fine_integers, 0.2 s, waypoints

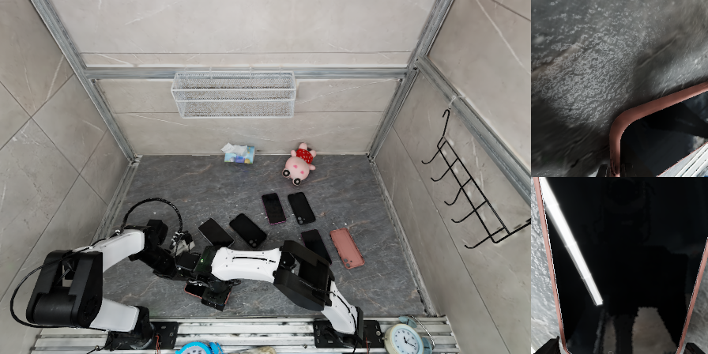R 115 75 28, -1 -1 -100, 95 -32 0, 72. L 164 208 22, -19 -51 -84, -27 -79 54, 10. Camera -117 -57 888, 64 -1 -77, -1 -100 0
11491,7495,2844,25529,18305,-131,7179,16387,20764,2230,25385,-4258,-1431,959

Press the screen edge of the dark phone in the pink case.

11369,6982,1714,25381,18199,-444,7160,16394,20758,2241,25375,-4250,-1426,884
